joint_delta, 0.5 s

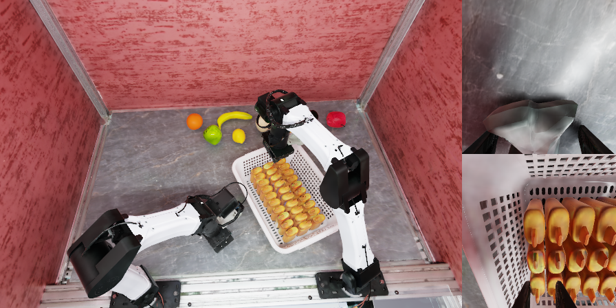R joints 27 128 125 -88 0 95, 383 -114 130, -1 0 -100, -93 -36 1, 19. L joints -51 89 45 -37 1 3, 168 90 16, 10 -13 -99, -82 -58 -1, 73. Camera -107 44 890, 56 -1 -83, -5 -100 -2

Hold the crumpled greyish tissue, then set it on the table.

R500500500500500500499 L500500500500500500448
